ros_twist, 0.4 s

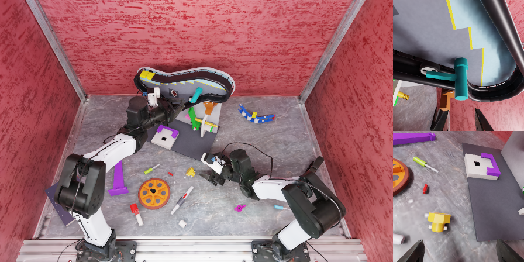R 303 -48 84, 47 73 -49, 88 -42 21, 77. L 465 53 277, 59 -80 -7, -6 -13 99, 28. Camera -132 21 962, 57 -3 -82, -1 -100 3

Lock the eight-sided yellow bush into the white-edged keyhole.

right_twist: {linear: {x: -0.028, y: 0.016, z: -0.027}, angular: {x: 0.06, y: 0.25, z: -0.03}}
right_gripper: {position: 0.077}
left_twist: {linear: {x: 0.000, y: 0.000, z: 0.000}, angular: {x: 0.00, y: 0.00, z: 0.00}}
left_gripper: {position: 0.027}
